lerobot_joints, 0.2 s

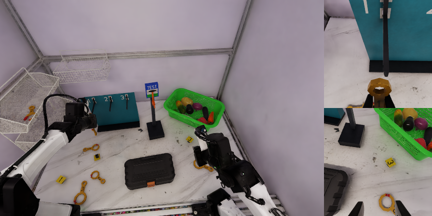R joints 19 32 46 -53 7 0, 201 -245 225, 75 16 -64, 27 -96 8, 37. L joints -8 81 66 -27 -10 -8, 415 274 211, 75 7 -66, 8 -100 -2, 10. Camera -126 -65 822, 69 -5 -72, -8 -100 -1
{"right_j1.pos": 19.4, "right_j2.pos": 32.2, "right_j3.pos": 46.4, "right_j4.pos": -53.0, "right_j5.pos": 6.6, "right_j6.pos": -0.5, "right_grip.pos": 40, "left_j1.pos": -8.3, "left_j2.pos": 81.3, "left_j3.pos": 66.5, "left_j4.pos": -26.5, "left_j5.pos": -10.5, "left_j6.pos": -7.9, "left_grip.pos": 11}

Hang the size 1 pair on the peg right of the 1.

{"right_j1.pos": 19.4, "right_j2.pos": 32.2, "right_j3.pos": 46.4, "right_j4.pos": -53.0, "right_j5.pos": 6.6, "right_j6.pos": -0.5, "right_grip.pos": 40, "left_j1.pos": -8.0, "left_j2.pos": 80.7, "left_j3.pos": 66.4, "left_j4.pos": -23.7, "left_j5.pos": -8.7, "left_j6.pos": -7.1, "left_grip.pos": 0}
